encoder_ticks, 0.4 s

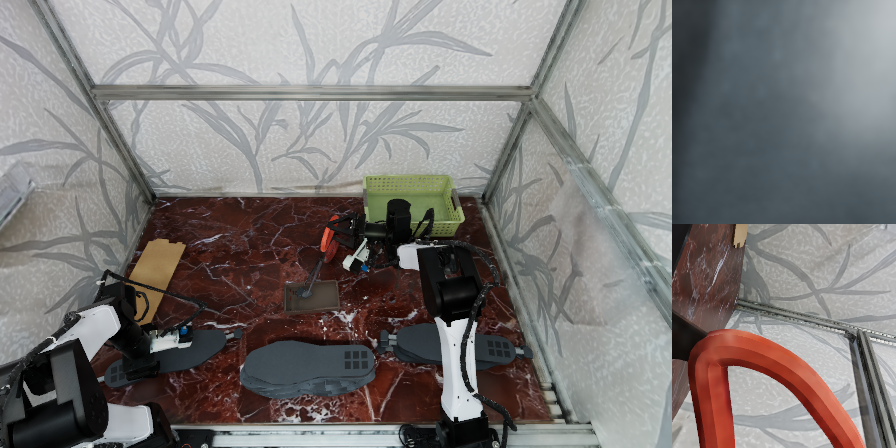R joints 11 132 80 40 -71 -113, 485 -53 138, 15 99 -6, -21 9 97, 56. L joints 23 80 38 -49 -2 91, 180 382 16, -2 1 -100, -93 -36 1, 65. Camera -124 -59 888, 64 0 -76, 0 -100 0
2173,3545,2962,2506,1240,761,56,2313,2956,2481,1496,2021,3089,65

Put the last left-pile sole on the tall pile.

2173,3545,2962,2506,1240,761,15,2223,2964,2660,1328,2027,2866,24
